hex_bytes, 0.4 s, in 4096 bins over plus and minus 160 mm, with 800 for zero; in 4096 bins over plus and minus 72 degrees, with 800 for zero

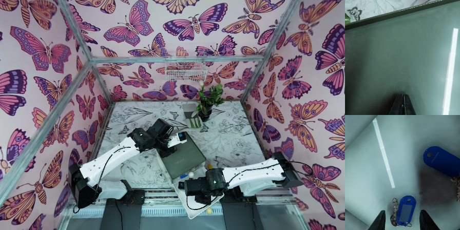R 129 795 146, -9 100 1, 18 0 98, 43. L 6 679 331, 58 80 14, 22 1 -97, 0. Camera 902, -1 77 64, 100 1 0

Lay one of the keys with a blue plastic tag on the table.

7B38108828037F07FF87A800800800800800800FFF
